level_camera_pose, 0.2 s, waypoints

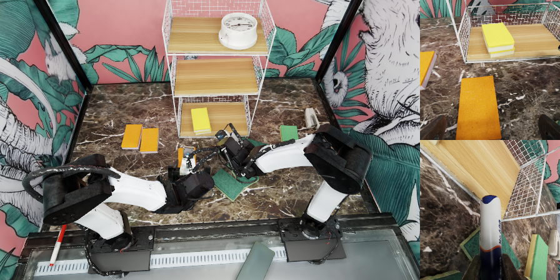R 124 770 503, 12 58 81, 65 -66 38, 21. L -64 746 412, 4 41 91, 100 1 -5, 92. Camera 838, 0 82 57, 100 0 0
R531692376512558581565434538021 L484687353504541591600501495092

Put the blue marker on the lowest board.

R526689379511552585561429535000 L481690351498539592600501502093
